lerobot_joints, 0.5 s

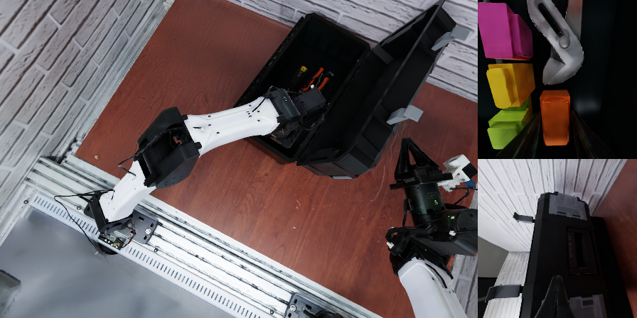R joints -6 90 38 52 -41 90, 434 -245 227, 83 56 -2, -2 0 -100, 0. L joints -38 138 116 -56 -6 -27, 418 7 19, 20 -4 -98, -17 -99 0, 42. Camera 143 3 754, 20 10 -97, 44 -90 -1
{"right_j1.pos": -5.9, "right_j2.pos": 90.3, "right_j3.pos": 38.2, "right_j4.pos": 51.9, "right_j5.pos": -40.8, "right_j6.pos": 90.4, "right_grip.pos": 0, "left_j1.pos": -37.6, "left_j2.pos": 137.8, "left_j3.pos": 115.6, "left_j4.pos": -56.0, "left_j5.pos": -5.8, "left_j6.pos": -26.6, "left_grip.pos": 47}

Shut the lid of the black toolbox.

{"right_j1.pos": -5.9, "right_j2.pos": 90.3, "right_j3.pos": 38.2, "right_j4.pos": 51.9, "right_j5.pos": -40.8, "right_j6.pos": 90.4, "right_grip.pos": 0, "left_j1.pos": -34.3, "left_j2.pos": 117.7, "left_j3.pos": 105.1, "left_j4.pos": -49.6, "left_j5.pos": 1.2, "left_j6.pos": -12.8, "left_grip.pos": 48}
